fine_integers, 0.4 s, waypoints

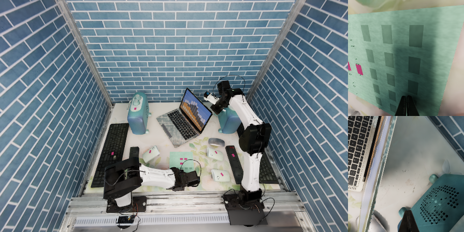R 508 -215 183, 39 14 -91, 69 -70 19, 0. L 130 33 15, 42 -6 -91, -91 -1 -42, 0. Camera -129 64 884, 64 -1 -77, -2 -100 0
50775,-21516,18320,27944,12016,6624,0,12978,3260,1492,-20016,20098,-5006,0

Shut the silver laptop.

50718,-20062,17850,26620,13765,7333,0,12587,3320,851,-20130,20355,-4684,0
